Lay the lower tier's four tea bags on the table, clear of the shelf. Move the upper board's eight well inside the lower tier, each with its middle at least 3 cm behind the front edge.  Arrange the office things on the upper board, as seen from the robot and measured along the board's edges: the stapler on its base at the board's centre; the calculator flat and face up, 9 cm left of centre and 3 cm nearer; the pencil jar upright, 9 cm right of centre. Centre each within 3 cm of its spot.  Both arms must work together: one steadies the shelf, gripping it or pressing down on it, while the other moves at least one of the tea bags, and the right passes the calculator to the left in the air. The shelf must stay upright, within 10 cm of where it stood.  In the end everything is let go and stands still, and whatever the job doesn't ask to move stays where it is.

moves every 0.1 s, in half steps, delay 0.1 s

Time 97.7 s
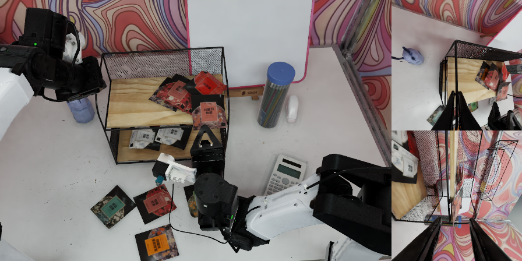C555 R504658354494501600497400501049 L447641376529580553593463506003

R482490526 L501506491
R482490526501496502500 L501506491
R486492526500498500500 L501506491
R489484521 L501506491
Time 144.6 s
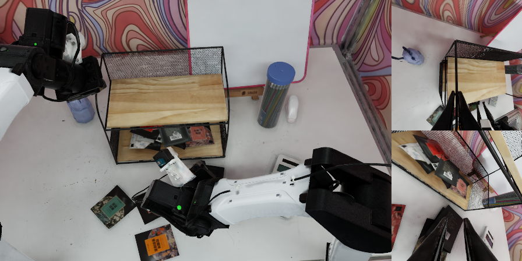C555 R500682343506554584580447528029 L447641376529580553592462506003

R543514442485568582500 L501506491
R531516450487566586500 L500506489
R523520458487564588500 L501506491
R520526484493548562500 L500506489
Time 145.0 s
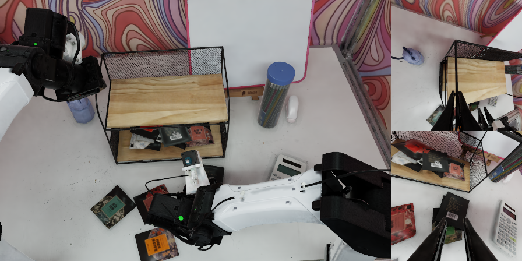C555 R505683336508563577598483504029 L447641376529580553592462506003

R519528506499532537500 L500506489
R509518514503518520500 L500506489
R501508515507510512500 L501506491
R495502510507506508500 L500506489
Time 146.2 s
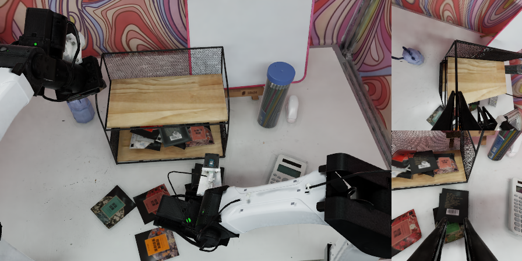C555 R507687336507566575600500491029 L447641376529580553592462506003

R503500503 L500506489
L500506489
L501506491
L501506491
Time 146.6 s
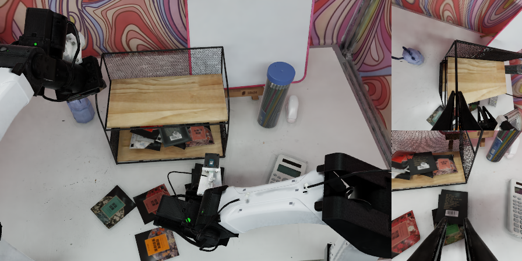C555 R507687336508565576600499491029 L447641376529580553592462506003

L500506489
R496502499501498502540 L500506489
R492504501501498502540 L500506489
R487518505501496502540 L501506491
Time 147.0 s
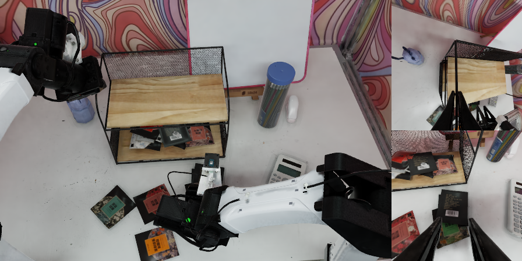C555 R507687336507565576600500491068 L447641376529580553592462506003

R483530506500496500525 L501506491
R486538507500496500516 L501506491
R486538507 L500506489
R490530508 L500506489
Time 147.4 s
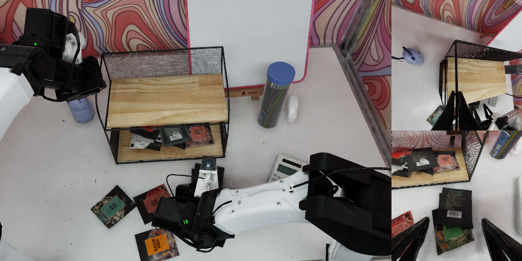C555 R505692337507564576600499491093 L447641376529580553592462506003

R490526508 L501506491
R496520506498498501500 L501506491
R499520504 L500506489
R501514502 L501506491
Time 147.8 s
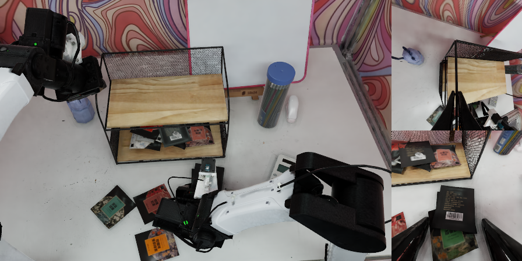C555 R505695338508564576600499490093 L447641376529580553592462506003

R500510500 L500506489
R497504497 L501506491
R495504498 L500506489
R497504497 L500506489
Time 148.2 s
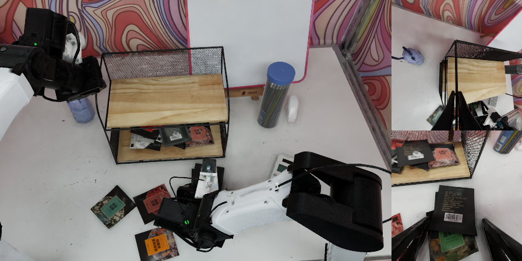C555 R506696339508564576600500490093 L447641376529580553592462506003

R497504497 L500506489
R497504497 L501506491
R499504496 L501506491
R499504496 L501506491
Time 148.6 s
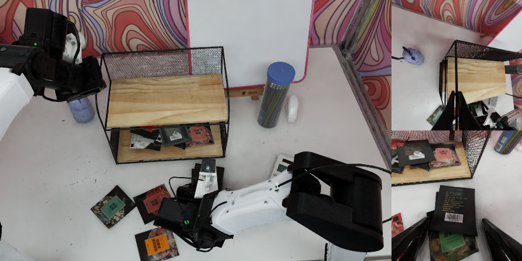C555 R505696339507564576600499491093 L447641376529580553592462506003

R499504496 L500506489
L500506489
L500506489
L501506491
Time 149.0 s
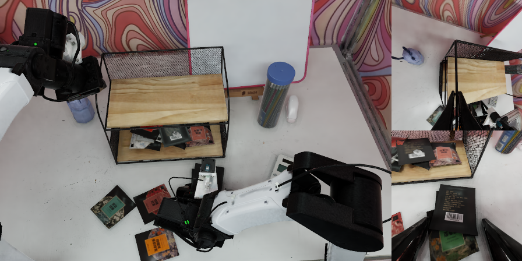C555 R505696338507565576600499492093 L447641376529580553592462506003

R499502498500500500495 L500506489
R499502498500500500495 L500506489
R500502500500500500494 L501506491
R503500501500502500494 L500506489
R502500499499502498494 L501506491
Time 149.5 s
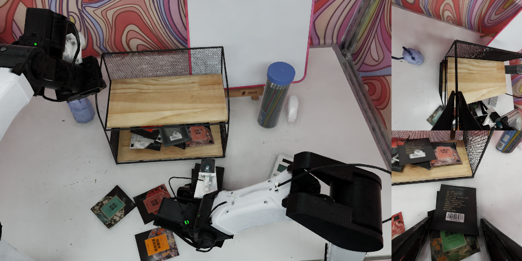C555 R505696338506565576600500492085 L447641376529580553592462506003

R502500499499500498494 L501506491
R502500499499500498494 L500506489
R503500501499500498494 L500506489
R502500499499500498494 L501506491
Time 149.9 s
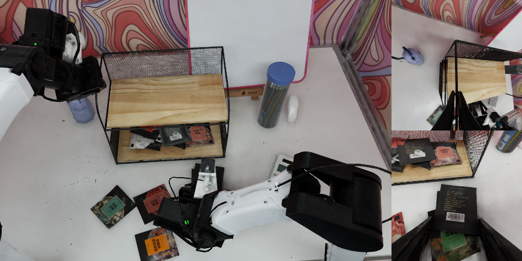C555 R505696338506565576600500492077 L447641376529580553592462506003

R502500499499500498494 L501506491
R502500499499500498494 L500506489
R502500499499500498495 L500506489
R502500499499500498507 L501506491
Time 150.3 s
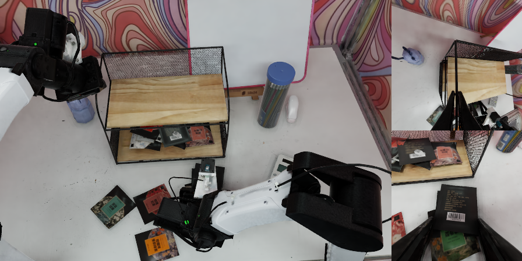C555 R505696338506565576600500492075 L447641376529580553592462506003

R504498499 L501506491
R508494497501502497500 L500506489
R508472493 L500506489
R509452488 L500506489
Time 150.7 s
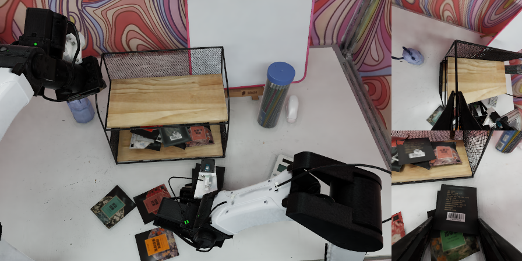C555 R506696338508565576600498491075 L447641376529580553592462506003

R503442490 L501506491
R490434491503500508500 L501506491
R484444497505500513500 L501506491
R485460501505500513500 L500506489
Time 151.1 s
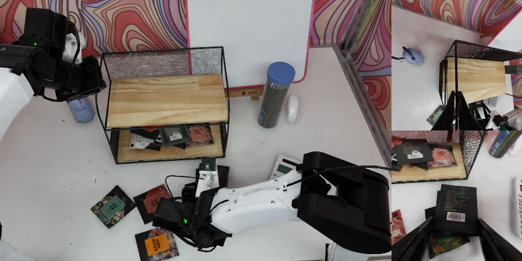C555 R507691337511566574599494491075 L447641376529580553592462506003

R488472502504500511500 L500506489
R485474501505500513500 L501506491
R484474502505500513500 L501506491
R482474502505500515500 L500506489
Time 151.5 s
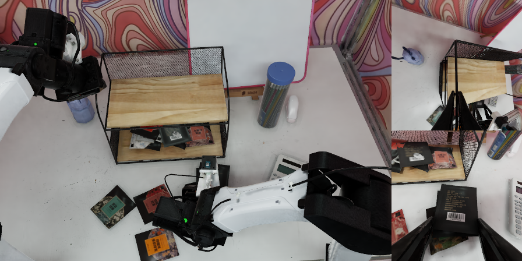C555 R508691336511566574599493491075 L447641376529580553592462506003

R484476504505500513500 L500506489
R486482503504502511500 L500506489
R489490504503502508500 L500506489
R492496503 L500506489
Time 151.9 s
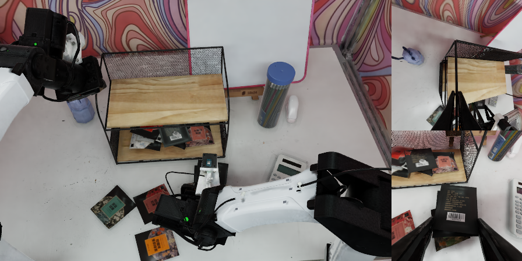C555 R506688337508565575600498491075 L447641376529580553592462506003

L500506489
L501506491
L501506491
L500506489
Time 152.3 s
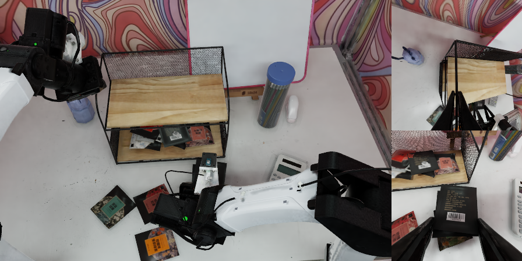C555 R505688337507565575600500491075 L447641376529580553592462506003

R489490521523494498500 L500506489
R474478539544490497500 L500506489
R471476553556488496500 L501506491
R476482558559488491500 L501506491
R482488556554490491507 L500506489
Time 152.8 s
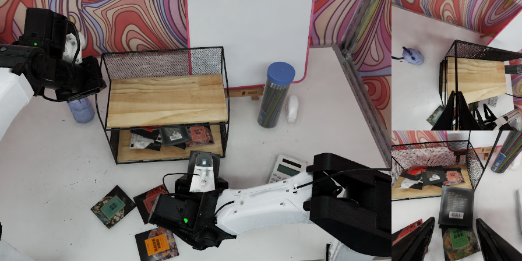C555 R501684342502548587600502496072 L447641376529580553592462506003

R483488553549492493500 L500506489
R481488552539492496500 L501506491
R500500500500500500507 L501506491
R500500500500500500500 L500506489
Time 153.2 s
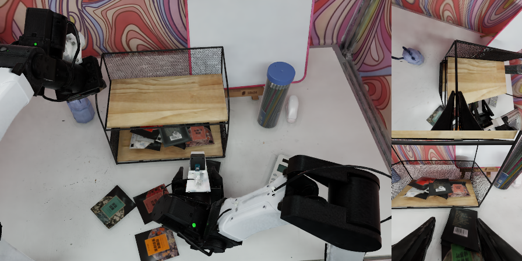C555 R499684348499532595600500501070 L447641376529580553592462506003

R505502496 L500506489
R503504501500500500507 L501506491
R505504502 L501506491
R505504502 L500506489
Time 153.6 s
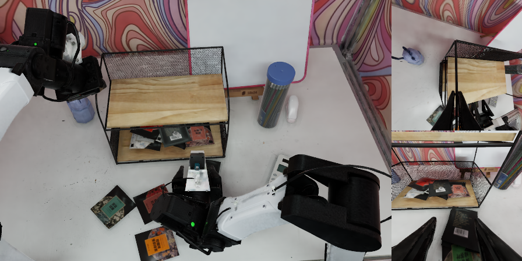C555 R499684347499533594600500500066 L447641376529580553592462506003

R505506502499500498514 L500506489
R505506502 L500506489
R504504501499500498494 L500506489
R504506501499500498494 L501506491
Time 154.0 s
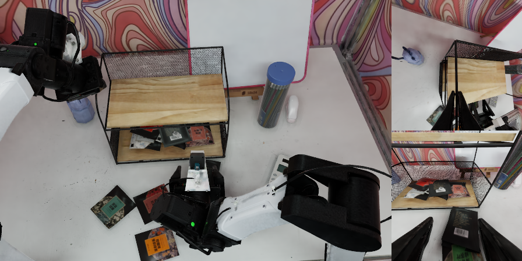C555 R499683347499533594600501500074 L447641376529580553592462506003

R504506499499498498494 L501506491
R504506499 L501506491
R502504499499498498495 L500506489
L500506489
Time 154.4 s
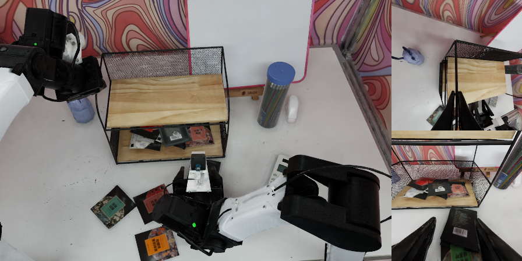C555 R499684347499533594600500501067 L447641376529580553592462506003

L501506491
L501506491
L500506489
R506514498487502500527 L500506489
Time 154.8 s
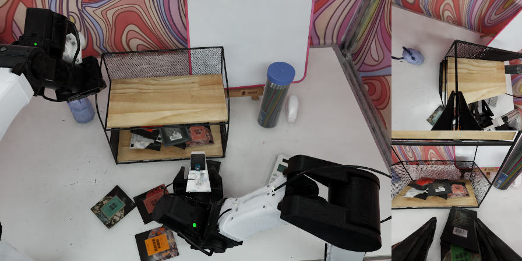C555 R499684347499533594600500501066 L447641376529580553592462506003

R510528498477506500527 L500506489
R520538501463514499516 L501506491
R525540506456520501500 L501506491
R526546507454522502500 L500506489
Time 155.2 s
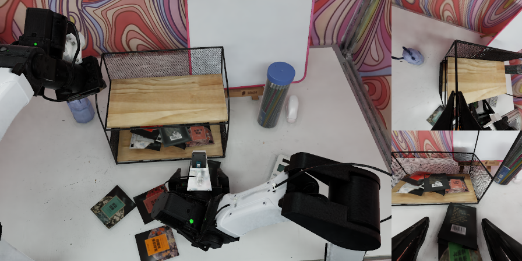C555 R500687348503545589600500497093 L447641376529580553592462506003

R531554504455520499500 L500506489
R520554503468514499500 L500506489
R508552504480506499500 L501506491
R501546502490502497500 L501506491
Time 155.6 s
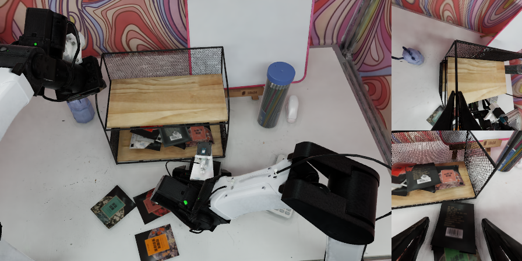C555 R503693350509558581599500489093 L447641376529580553592462506003

R499538504 L500506489
R508522505499500498500 L500506489
R518512504 L501506491
R527510503 L501506491
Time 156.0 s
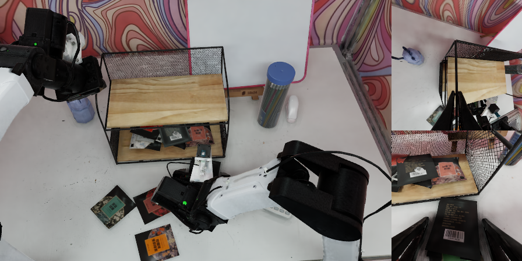C555 R504697350509559580599500489093 L447641376529580553592462506003

R527504503 L500506489
R525498504 L501506491
R529498502 L501506491
R530498502 L500506489
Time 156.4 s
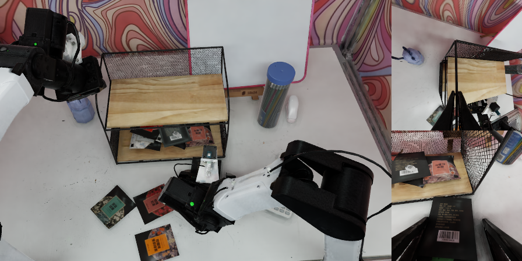C555 R507697351509559580599500489093 L447641376529580553592462506003

R530498502 L500506489
R525496499499502496500 L500506489
R519496495498504494500 L500506489
R511478490498506494500 L501506491
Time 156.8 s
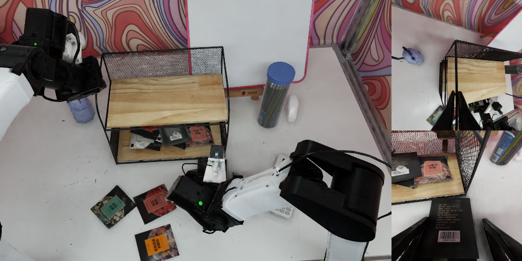C555 R511697351509559580599499489093 L447641376529580553592462506003

R509458484501506496500 L500506489
R509438471501506497500 L500506489
R506422459504506499500 L501506491
R503432461502502499500 L501506491
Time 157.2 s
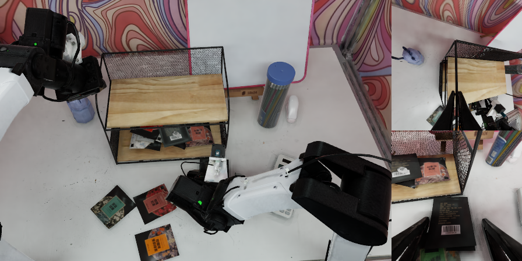C555 R511692347510560579599498488093 L447641376529580553592462506003

R504448469502502499500 L500506489
R509472484 L500506489
R510482492502504495500 L501506491
R506484498 L500506489
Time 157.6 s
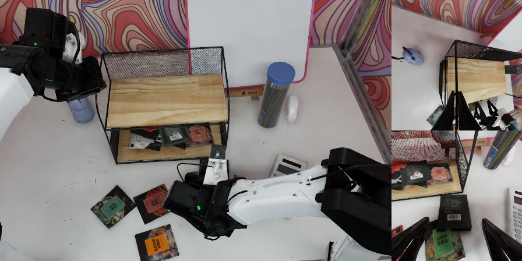C555 R511687343509561579599499489093 L447641376529580553592462506003

R503484501 L500506489
R499482503 L500506489
R499482503 L501506491
R499484503 L500506489
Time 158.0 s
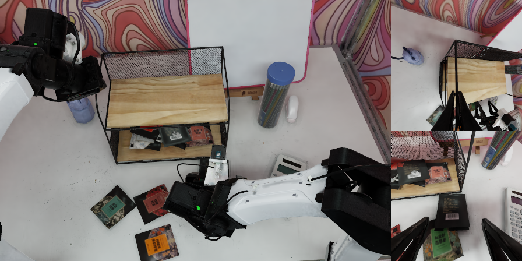C555 R511686343511560579599498489093 L447641376529580553592462506003

R501490502 L500506489
R503494501 L501506491
R500496500 L501506491
L500506489
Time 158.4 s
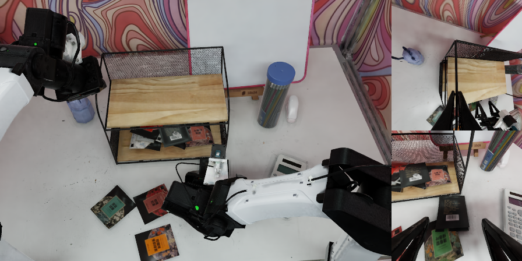C555 R511685343511559580599498488093 L447641376529580553592462506003

L500506489
L500506489
L501506491
L500506489
R500494500504486488460 L501506491
R498486501509472473460 L500506489
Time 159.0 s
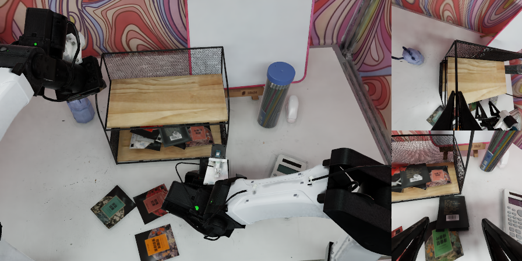C555 R511685343511559580599497488076 L447641376529580553592462506003

R507486495510454452474 L500506489
R513494489511442436500 L500506489
R516502486511436426500 L501506491
R513504484512432423500 L501506491
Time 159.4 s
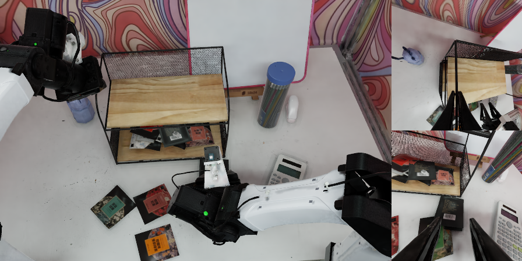C555 R513683341504553585596474511050 L447641376529580553592462506003

R508504486512430423500 L500506489
R505504485512428423500 L500506489
R502502487514428422500 L501506491
R500504483517426424500 L501506491
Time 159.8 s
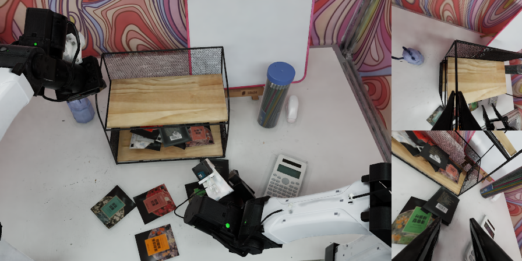C555 R516683339496549587576445534050 L447641376529580553592462506003

R498508482519426423500 L501506491
R495510481521426424500 L500506489
R492514484524428427500 L500506489
R490518484527428428500 L500506489
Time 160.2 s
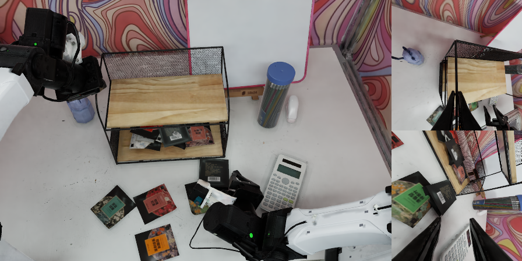C555 R519684336485545588536419547050 L447641376529580553592462506003

R488528491525432435500 L501506491
R484532497524438444500 L501506491
R485532505517458464500 L500506489
R489534510508476480500 L500506489
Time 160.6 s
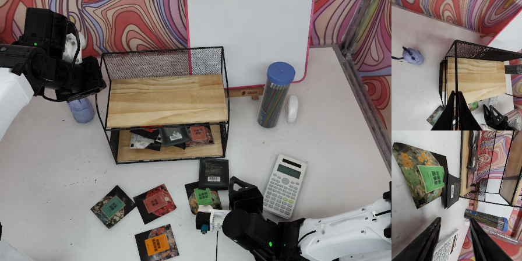C555 R521691335474542587489409541050 L447641376529580553592462506003

R486518507504486494500 L501506491
R486506503501490504500 L501506491
R489502498499492504500 L501506491
R492506496499492503500 L500506489
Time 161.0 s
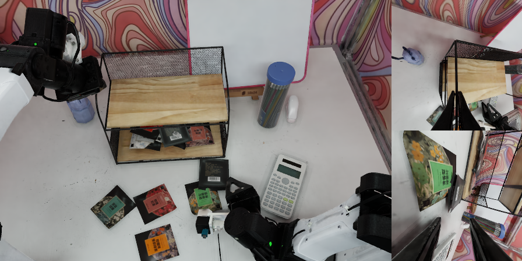C555 R520692336473541587486409538050 L447641376529580553592462506003

R497510497498492501500 L500506489
R497510497496492501500 L501506491
R497510497496494501500 L501506491
R497508497 L500506489
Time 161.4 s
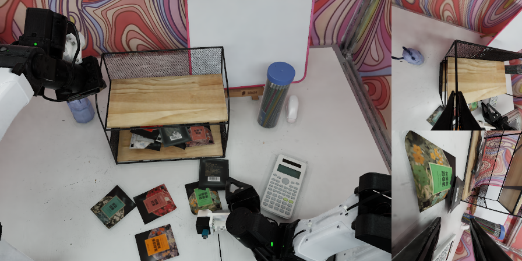C555 R520692336471541586485409538050 L447641376529580553592462506003

R497504497 L500506489
R499504498 L501506491
L501506491
L500506489
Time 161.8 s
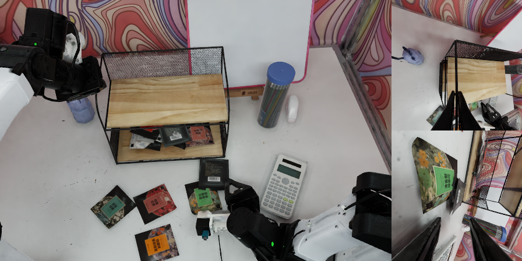C555 R519693335470542586485409539050 L447641376529580553592462506003

L500506489
L500506489
R495502504500500500500 L501506491
R486502509501498502500 L500506489
R483502513 L501506491
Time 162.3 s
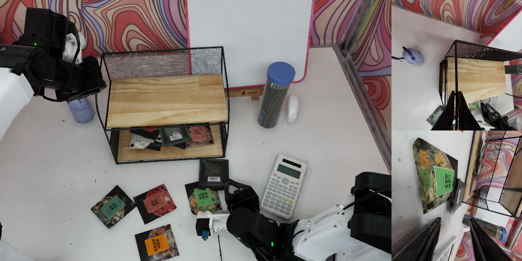C555 R519693335470542586485409539050 L447641376529580553592462506003

R480500514503496503500 L500506489
R478498516 L500506489
R480498520 L500506489
R480498522 L501506491
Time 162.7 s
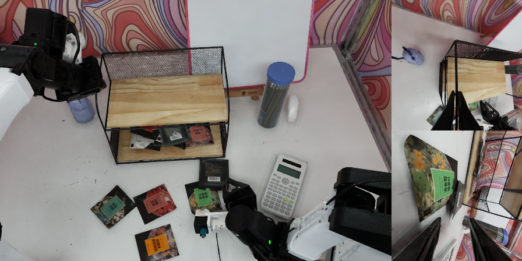C555 R518694338469540586486409538050 L447641376529580553592462506003

R483498523 L501506491
R481498524 L500506489
R483498523 L500506489
R487500522499498498500 L501506491
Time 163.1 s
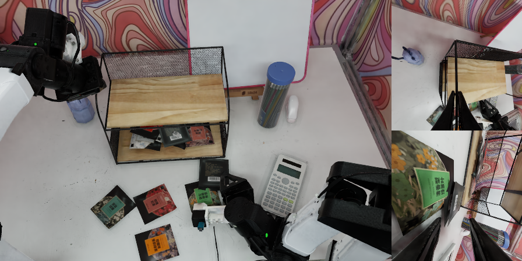C555 R516694342469541586486409538050 L447641376529580553592462506003

R495504521497502497500 L501506491
R495504515 L501506491
R496504508 L501506491
R494504502 L500506489
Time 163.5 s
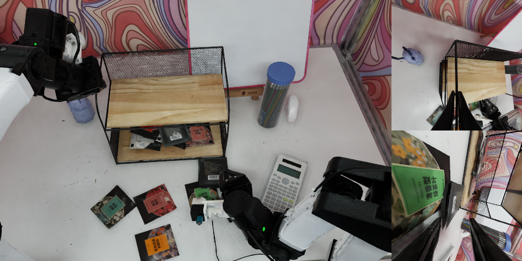C555 R516694344470541586486409539050 L447641376529580553592462506003

R494504502 L501506491
R494504502 L501506491
R494502502 L501506491
R496504501 L500506489
